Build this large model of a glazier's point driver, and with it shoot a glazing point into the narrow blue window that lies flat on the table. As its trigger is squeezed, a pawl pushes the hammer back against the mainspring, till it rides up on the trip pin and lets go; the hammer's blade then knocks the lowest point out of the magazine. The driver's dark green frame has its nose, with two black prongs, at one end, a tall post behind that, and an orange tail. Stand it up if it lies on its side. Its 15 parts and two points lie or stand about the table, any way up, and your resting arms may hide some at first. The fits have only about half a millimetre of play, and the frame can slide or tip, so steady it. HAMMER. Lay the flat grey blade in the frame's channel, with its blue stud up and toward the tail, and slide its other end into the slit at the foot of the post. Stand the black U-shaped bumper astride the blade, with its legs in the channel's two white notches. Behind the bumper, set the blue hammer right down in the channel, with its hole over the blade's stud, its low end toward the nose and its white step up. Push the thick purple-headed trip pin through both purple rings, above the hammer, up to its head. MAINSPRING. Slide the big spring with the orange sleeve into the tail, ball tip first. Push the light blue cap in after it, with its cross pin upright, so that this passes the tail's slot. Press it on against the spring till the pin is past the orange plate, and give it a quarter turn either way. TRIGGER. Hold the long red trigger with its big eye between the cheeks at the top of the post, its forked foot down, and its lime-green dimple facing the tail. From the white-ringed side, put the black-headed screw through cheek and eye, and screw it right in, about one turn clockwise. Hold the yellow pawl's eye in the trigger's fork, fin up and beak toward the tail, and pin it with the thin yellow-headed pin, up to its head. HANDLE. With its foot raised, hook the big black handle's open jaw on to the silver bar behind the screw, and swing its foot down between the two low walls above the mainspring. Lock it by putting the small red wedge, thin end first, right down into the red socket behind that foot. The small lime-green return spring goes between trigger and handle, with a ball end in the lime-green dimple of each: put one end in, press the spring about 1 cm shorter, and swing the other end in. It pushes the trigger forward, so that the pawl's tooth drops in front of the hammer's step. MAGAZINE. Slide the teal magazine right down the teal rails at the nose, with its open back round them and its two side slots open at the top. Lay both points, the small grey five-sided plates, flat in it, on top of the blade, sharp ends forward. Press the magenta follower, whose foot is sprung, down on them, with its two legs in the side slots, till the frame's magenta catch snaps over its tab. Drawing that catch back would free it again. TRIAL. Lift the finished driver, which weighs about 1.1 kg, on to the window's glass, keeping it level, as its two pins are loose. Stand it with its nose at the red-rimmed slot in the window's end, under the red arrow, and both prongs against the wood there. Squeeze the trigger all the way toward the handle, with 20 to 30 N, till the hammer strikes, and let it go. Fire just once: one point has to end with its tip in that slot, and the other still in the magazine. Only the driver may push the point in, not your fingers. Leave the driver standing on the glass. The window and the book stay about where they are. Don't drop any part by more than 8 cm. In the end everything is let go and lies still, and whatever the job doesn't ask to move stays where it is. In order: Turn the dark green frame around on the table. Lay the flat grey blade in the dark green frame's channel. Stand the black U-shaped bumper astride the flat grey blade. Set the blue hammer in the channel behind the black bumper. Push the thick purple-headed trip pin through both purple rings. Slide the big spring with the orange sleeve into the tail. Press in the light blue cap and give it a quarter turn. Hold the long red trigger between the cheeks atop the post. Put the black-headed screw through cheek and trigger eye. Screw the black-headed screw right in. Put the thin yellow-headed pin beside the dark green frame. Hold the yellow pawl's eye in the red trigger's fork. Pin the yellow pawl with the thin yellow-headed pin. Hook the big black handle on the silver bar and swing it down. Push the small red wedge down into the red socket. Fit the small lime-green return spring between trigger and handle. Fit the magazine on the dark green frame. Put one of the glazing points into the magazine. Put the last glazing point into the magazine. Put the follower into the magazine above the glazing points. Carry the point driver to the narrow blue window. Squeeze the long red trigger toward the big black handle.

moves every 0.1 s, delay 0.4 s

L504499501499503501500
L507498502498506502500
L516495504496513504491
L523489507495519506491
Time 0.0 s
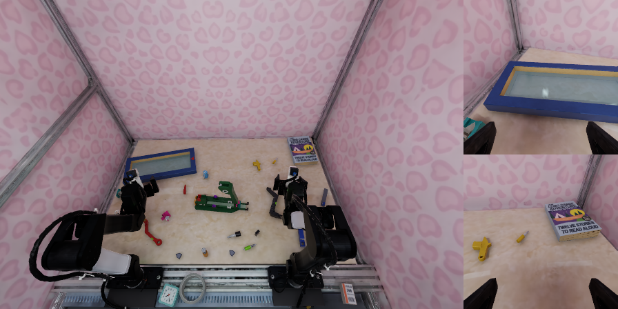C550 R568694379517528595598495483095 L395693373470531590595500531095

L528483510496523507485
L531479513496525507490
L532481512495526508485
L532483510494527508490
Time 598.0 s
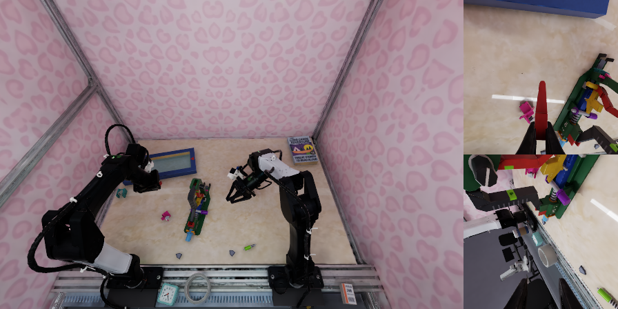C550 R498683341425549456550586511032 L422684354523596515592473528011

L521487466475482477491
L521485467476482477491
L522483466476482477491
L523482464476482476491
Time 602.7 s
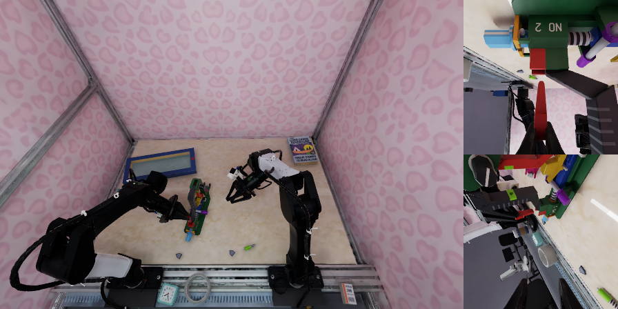C550 R498683341425549456550586511032 L459690326576563484519502598010

L501501502
L501501502
L501500502
hold
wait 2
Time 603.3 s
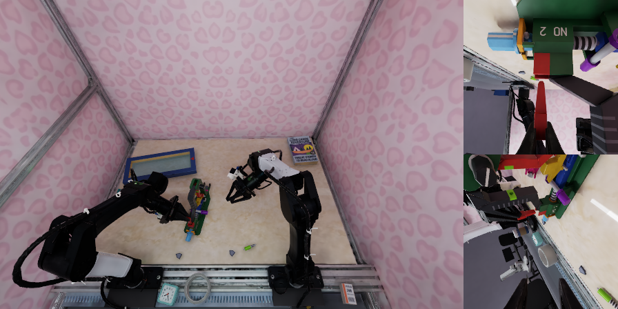C550 R498683341425549456550586511032 L459690326576563483519504598010

hold
L500499501
hold
L500499501
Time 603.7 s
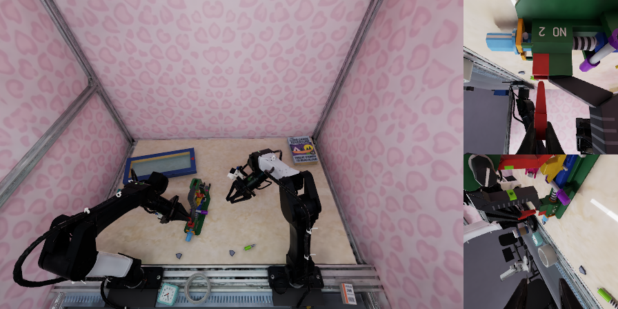C550 R498683341425549456550586511032 L459691326576563483520503598010

L500498501
L500498502
L500498502
L501498502
L501498502
L501498502
L500498502
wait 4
L500502500
L500503500
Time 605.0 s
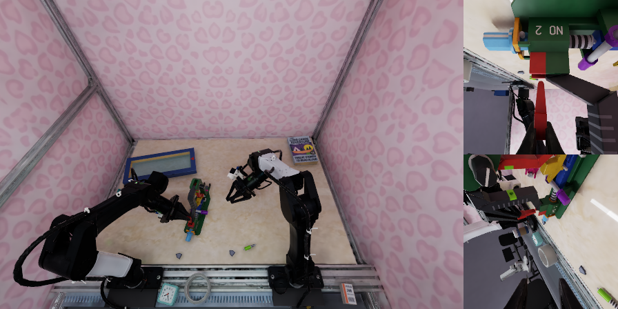C550 R498683341425549456550586511032 L459690327576563483520502598010

L500504500499501500491
L500506499
L500505499
L500502499
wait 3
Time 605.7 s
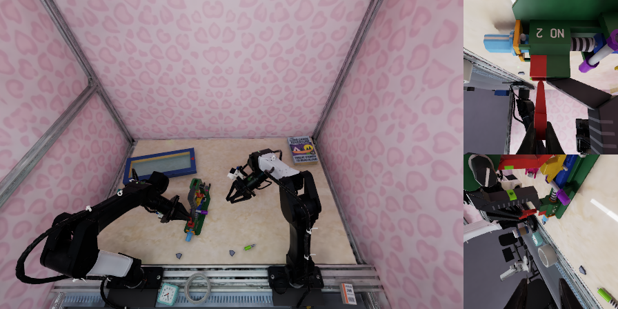C550 R498683341425549456550586511032 L459691327576563482520504598010

hold
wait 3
L500502499
L500502499
L500502499
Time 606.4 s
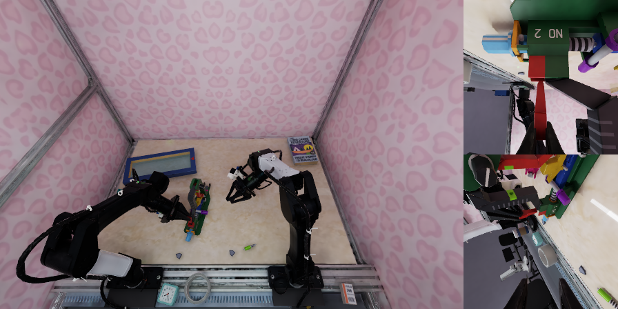C550 R498683341425549456550586511032 L459691327576563482521503598010

L500502498
L500502498
L500503499
L500504500
L500506501500501500491
L500509501500500500491
L499510502
L499510502501499499491
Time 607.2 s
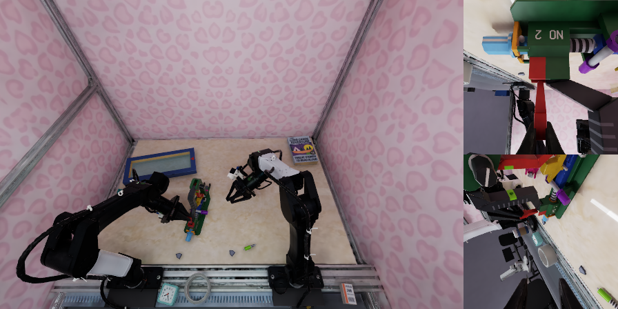C550 R498683341425549456550586511032 L459692327576563482521503598010

L499510502
L499507502
L500507502
L499508502501498499491
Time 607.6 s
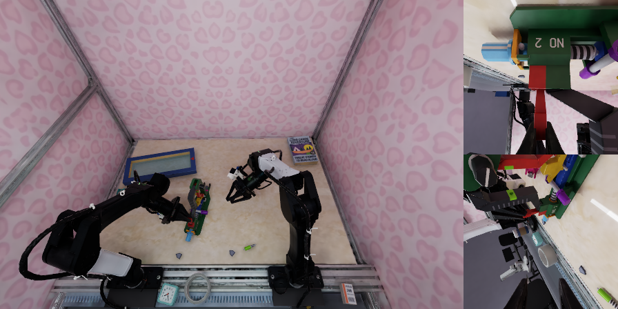C550 R498683341425549456550586511032 L459695327576563482521503598010

L499507502
L499506502
L499505502
L499504501
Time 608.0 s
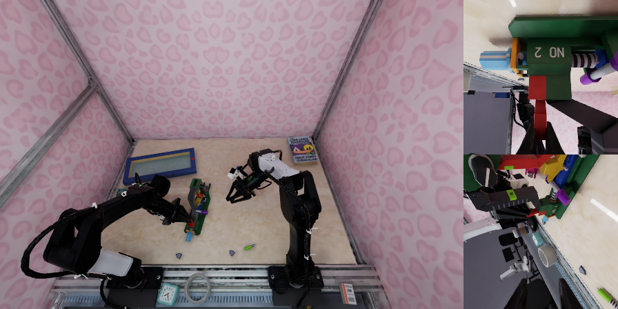C550 R498683341425549456550586511032 L459697326576562483521501598010

L499503501
L499503501
L499503501
L499503501
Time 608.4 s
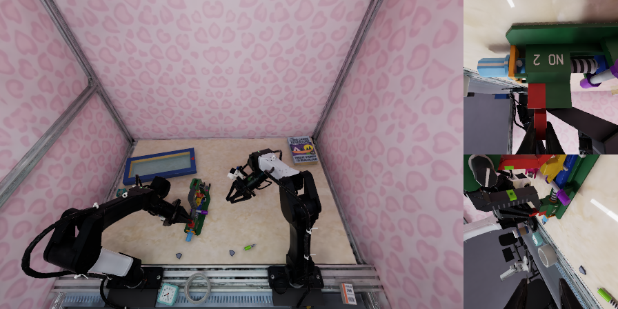C550 R498683341425549456550586511032 L459698326577562484521500598011

L499503501
L498503501
L498503501
L498503501
L499503501
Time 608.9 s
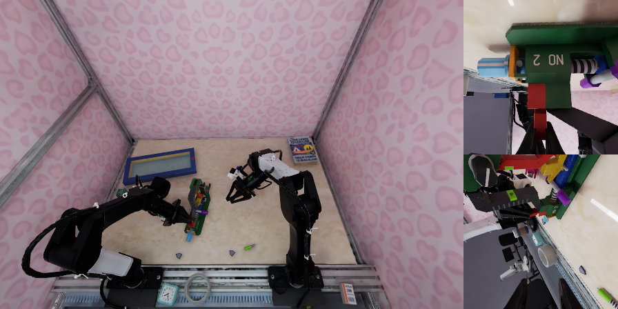C550 R498683341425549456550586511032 L460698326577561484520500598011

L499503500
L499503501
L499503500
L499503500500500502514
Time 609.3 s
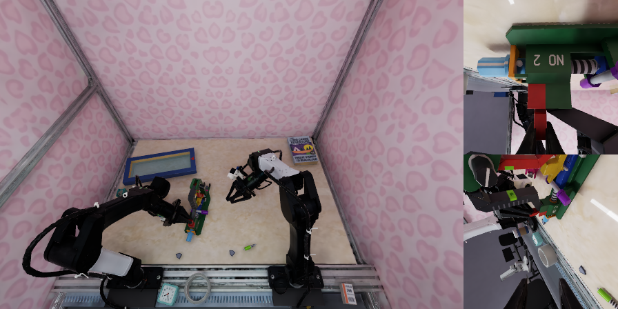C550 R498683341425549456550586511032 L460698327578561484520501598011

L499503500500500502506
L499502500
L500498500
L500497500
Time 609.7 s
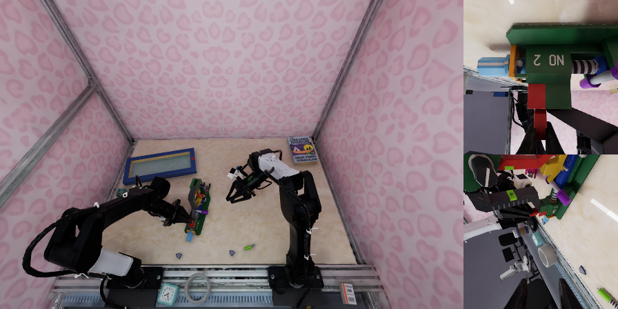C550 R498683341425549456550586511032 L460698327578561484520501598011

L500497500
L500497500
L500497501
L500497501
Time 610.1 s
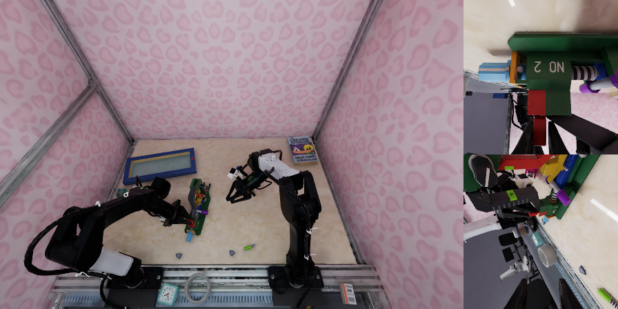C550 R498683341425549456550586511032 L459700327577562484519502598016

L500497501
L501497501
L501497501
L501497501
L500497501
L501497501
L501497501
L501498501
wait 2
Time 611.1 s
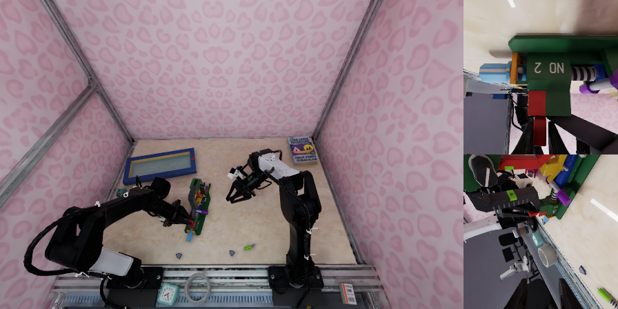C550 R498683341425549456550586511032 L459700327576562484519502598016

hold
R500502496502497499500 L497496500
R501504493505494499500 L493494501
R504508487510488498500 L487489502
R508512483514484497500 L481485502
R511514478516480496500 L481486501503503501500
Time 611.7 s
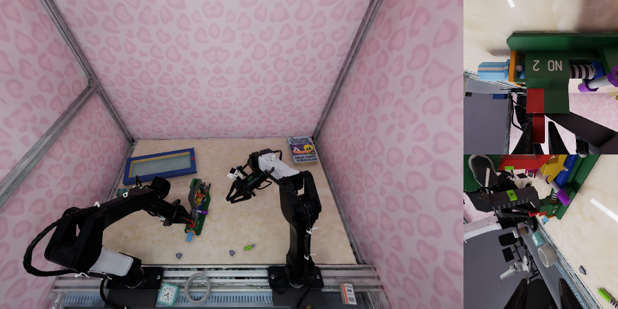C550 R498683341425549456550586511032 L459699327576562484519502598016

R512514476518478496500 L484488501507506502500
R513512476520477496500 L489494498511510505500
R514510476521477496500 L490499497514512508500
R514510477522477496500 L489501500517513510500
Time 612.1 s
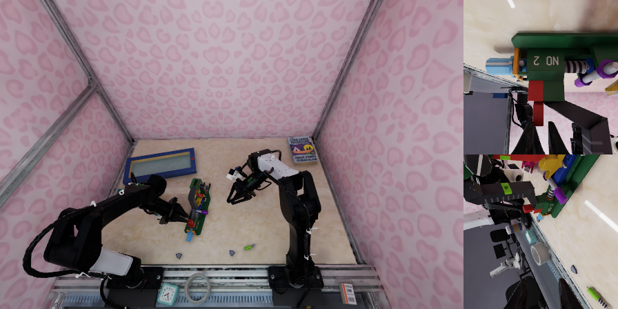C550 R499686339430554453549584525032 L454695329577563485518500598016

R514511480522477497500 L488501502519513511500
R514513482522477497500 L488502504521514512500
R514514483522477497500 L488502504522515512500
R514514484523477497500 L488502505522515512500
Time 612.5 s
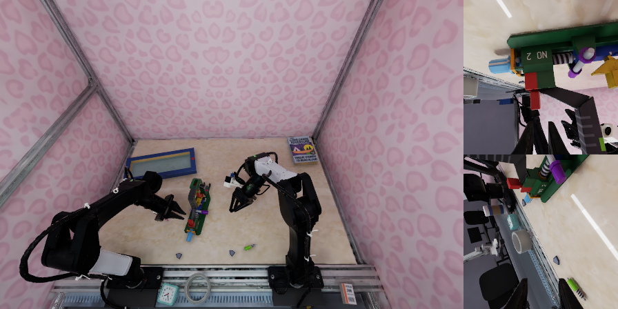C550 R502690332441563449545577545032 L452693329573567487527490596016

R514513485523477497500 L487502507522515513500
R513513486523477497500 L487502508523515513500
R513514487523477497500 L488502509523515513500
R513515487522477497500 L488506509524515513500
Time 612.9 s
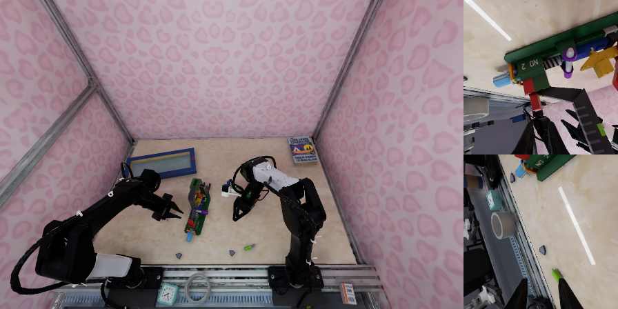C550 R506694325456575450533565568032 L449692330564576494542472587016

R513514488522478497500 L488510510524515513500
R512514490523478497500 L487516511524515513500
R512514490523478497500 L487519511524515513500
R511514491523478497500 L487519513525515513500
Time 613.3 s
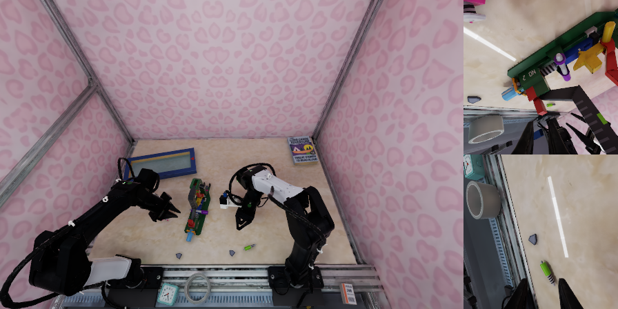C550 R509698318468584457517550585032 L446691331555583502557461573016

R511514492523479497500 L488517515526515512500
R510514494523479497500 L489515516527515512500
R509513496522481498500 L490514517526515512500
R506509501518486499500 L493510516521512510500
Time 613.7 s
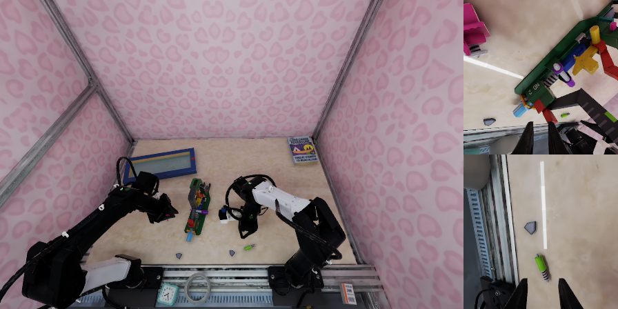C550 R512702312479592467498533594032 L443694331547587512570455555016

R505507503516489499500 L494508517519510508500
R504506503514490499500 L494507516518508507500
R504507500513490499500 L494507513517508507500
R504506500512491499500 L494506513516507507500
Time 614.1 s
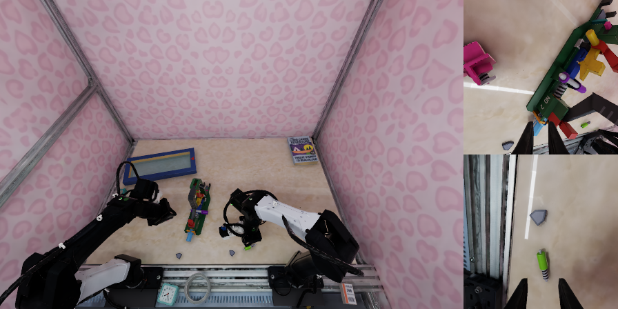C550 R515706307486597480479517596032 L440698332542588523581453535016

R503504502511493499500 L496504514514506505500
R502504503511493499500 L495505514513505505500
R503504502511493499500 L494505513513505505500
R503504502509494500500 L495504512512504505500
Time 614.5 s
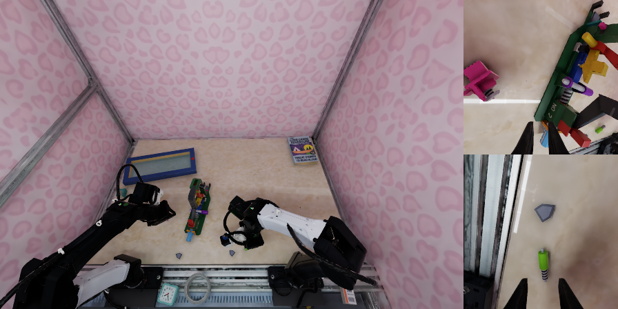C550 R517708306489599488469508595032 L438700333539587530585453524016

R502502503507496500500 L496503512510502504500
R500501505506498501500 L497502512508501503500
R499500505505499500500 L497502511507500502500
R499500505505499500500 L498502509506500502500
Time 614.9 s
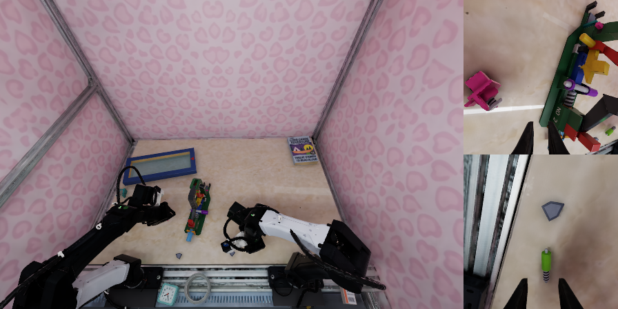C550 R518709304491599493463503593032 L438702333538586534588455516016

R499500505504499500500 L498502509506500502500
R499500505504500501500 L498501508505500501500
R499500504503500501500 L499499508504500501500
R500500502 L500498505
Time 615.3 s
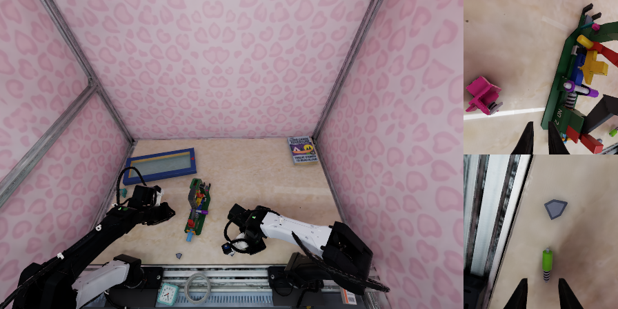C550 R518709304491599495461501592032 L437702334538585536588455513016

L500499503
hold
hold
hold
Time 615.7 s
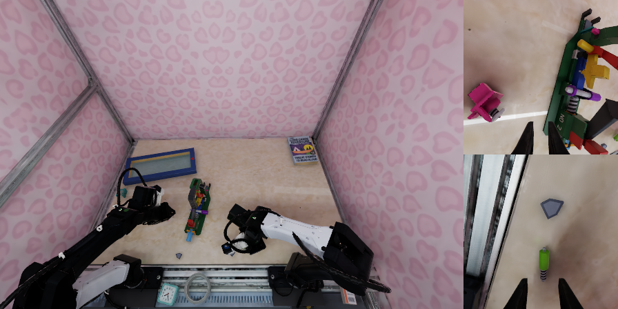C550 R518709306490599498461498592032 L437702336537584539589456511016

hold
R499506500
R499512500500501500500
R499511500
